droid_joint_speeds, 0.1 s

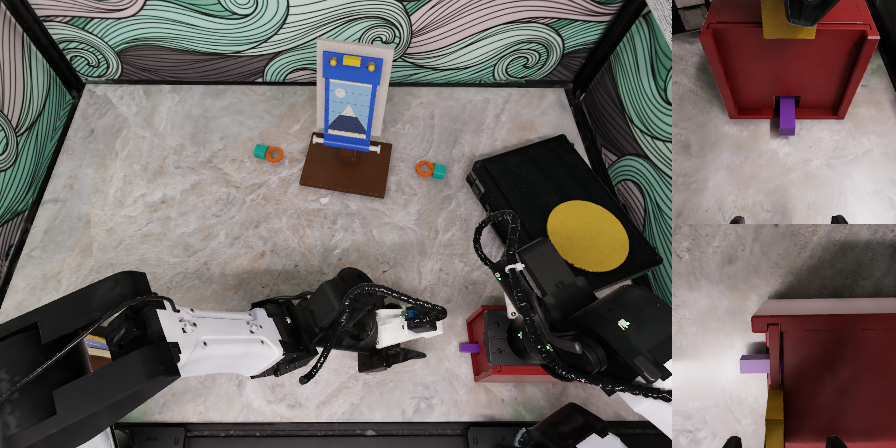R joints 28 53 41 -68 5 28, 145 -248 111, 20 -1 -98, -1 -100 0, 37. L joints -62 110 46 31 24 15, 154 -137 58, -1 -87 -50, -100 0 1, 40. Camera 11 -5 708, 47 -1 -88, 0 -100 1

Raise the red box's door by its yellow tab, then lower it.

[-0.03, 0.02, -0.08, 0.10, 0.00, -0.02, 0.60, 0.00, 0.00, 0.00, 0.00, 0.00, 0.00, 0.58]
